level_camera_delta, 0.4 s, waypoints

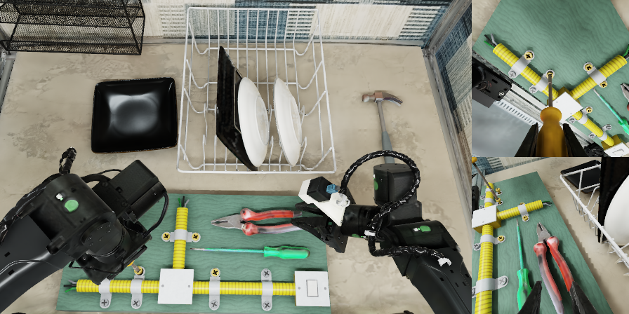R 140 737 219, -80 54 26, 36 9 93, 30. L -169 684 129, 0 100 -2, 71 2 70, 24. Camera 881, 2 91 42, 100 -2 0

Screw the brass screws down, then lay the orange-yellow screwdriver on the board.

R500500499501500500499 L500505498501523499476
